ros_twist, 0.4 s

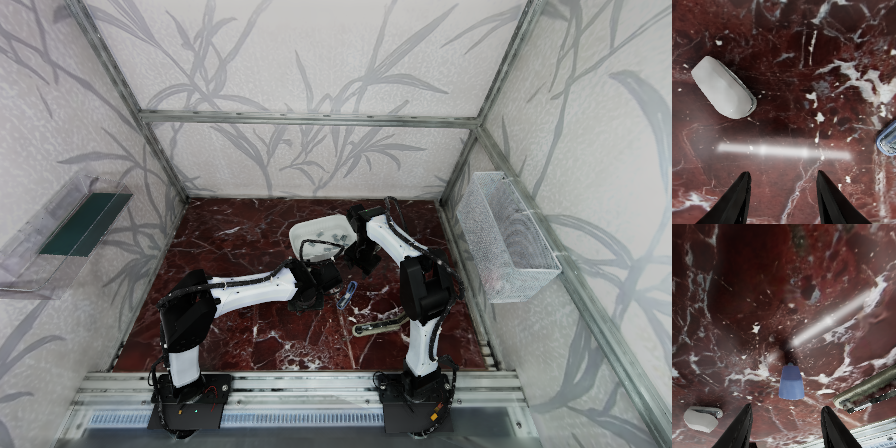R 321 -159 101, -9 9 -99, -63 -78 -1, 47. L 229 6 67, 26 5 -96, 7 -100 -3, 48. Camera -130 -64 901, 63 -2 -78, -1 -100 3

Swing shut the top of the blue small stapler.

right_twist: {linear: {x: 0.000, y: 0.001, z: 0.000}, angular: {x: -0.01, y: -0.01, z: 0.01}}
right_gripper: {position: 0.048}
left_twist: {linear: {x: -0.031, y: -0.038, z: -0.006}, angular: {x: -0.05, y: -0.46, z: -0.48}}
left_gripper: {position: 0.048}
